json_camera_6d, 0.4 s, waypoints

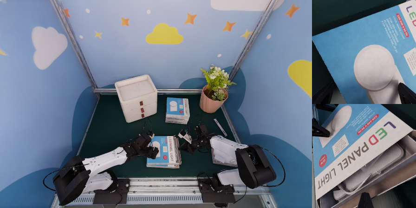R 160 295 841, -79 42 45, 38 -25 89, 0. L -31 293 833, 44 24 86, 86 17 -49, 92. Camera 897, 1 -65 -76
{"right": {"position": [0.160, 0.295, 0.841], "rotation": [-0.485, -0.873, -0.040, 0.376, -0.249, 0.893], "gripper": 0.000}, "left": {"position": [-0.031, 0.293, 0.833], "rotation": [0.267, -0.955, 0.131, 0.856, 0.173, -0.488], "gripper": 0.092}}

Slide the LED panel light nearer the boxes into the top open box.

{"right": {"position": [0.139, 0.295, 0.847], "rotation": [-0.485, -0.874, -0.031, 0.385, -0.245, 0.890], "gripper": 0.000}, "left": {"position": [-0.049, 0.315, 0.840], "rotation": [0.307, -0.931, 0.199, 0.880, 0.198, -0.432], "gripper": 0.093}}
